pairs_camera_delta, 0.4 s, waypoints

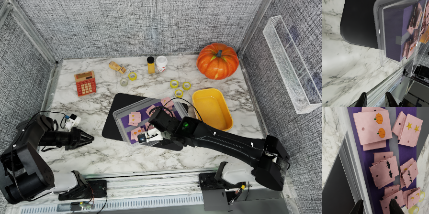R -5 99 806, -33 6 94, -23 -97 -2, 29. L -311 145 816, 75 16 65, 62 -50 -60, 24. Camera 889, 0 -48 -88

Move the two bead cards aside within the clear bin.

R: position x=+27 y=-40 z=+17 rotation rx=-11.7 ry=+13.2 rz=+25.3 grip=+1 | L: position x=+0 y=+0 z=+0 rotation rx=+0.0 ry=+0.1 rz=+0.1 grip=+1
